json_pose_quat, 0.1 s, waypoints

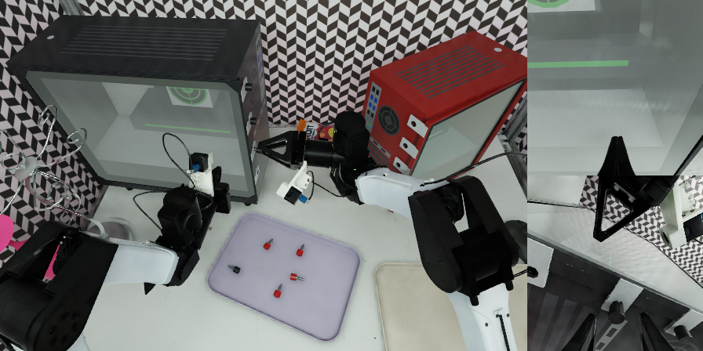R 497 60 199, 15 99 1, -48 7 88, 39. L 470 169 151, 98 -16 -12, -16 -99 0, 0. Camera 2 -2 725, 62 9 -78, 5 -100 -8
{"right": {"position": [0.497, 0.060, 0.199], "rotation": [0.228, -0.123, 0.694, 0.672], "gripper": 0.039}, "left": {"position": [0.470, 0.169, 0.151], "rotation": [0.054, 0.747, -0.060, 0.660], "gripper": 0.000}}

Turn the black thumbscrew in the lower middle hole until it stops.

{"right": {"position": [0.498, 0.063, 0.199], "rotation": [0.226, -0.125, 0.693, 0.672], "gripper": 0.025}, "left": {"position": [0.472, 0.168, 0.152], "rotation": [0.052, 0.746, -0.060, 0.661]}}
